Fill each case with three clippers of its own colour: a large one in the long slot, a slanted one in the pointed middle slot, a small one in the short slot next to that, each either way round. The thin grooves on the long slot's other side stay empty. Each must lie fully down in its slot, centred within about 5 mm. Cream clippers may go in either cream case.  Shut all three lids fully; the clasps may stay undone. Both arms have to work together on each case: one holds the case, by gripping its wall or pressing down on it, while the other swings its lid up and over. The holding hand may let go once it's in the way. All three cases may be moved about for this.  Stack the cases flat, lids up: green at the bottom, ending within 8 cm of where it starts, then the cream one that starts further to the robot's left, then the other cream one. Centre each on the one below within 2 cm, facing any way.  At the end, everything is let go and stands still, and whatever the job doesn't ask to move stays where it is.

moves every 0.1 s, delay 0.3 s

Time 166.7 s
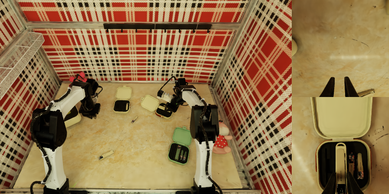C550 R540717404461590519548502588017 L431704380501600499600499495015

hold
hold
hold
hold
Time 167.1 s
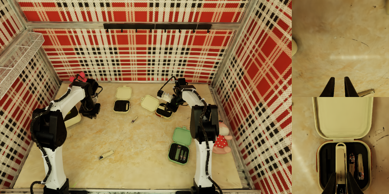C550 R540716404460590519547502588017 L431704380501600499600499495015

hold
hold
hold
hold
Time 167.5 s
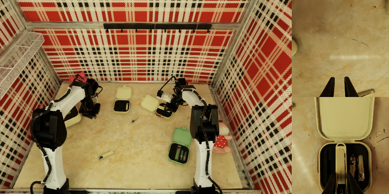C550 R539716404459589518546503589017 L431704380501600499600499495015

R501501499
R502500500
R504500500
R504503500
R504505500
R505506500
R505507500
R505507500
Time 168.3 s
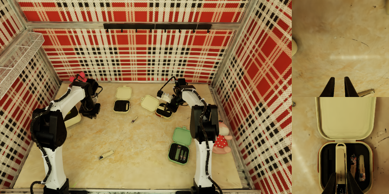C550 R539717403459590518546503589017 L431704380501600499600499495015

R504506500
R503505500
R503505500
R503504500
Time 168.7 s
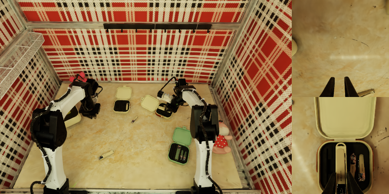C550 R540717404459590518545503589017 L431704380501600499600499495015

R503504500
R502504500
R501503500
hold
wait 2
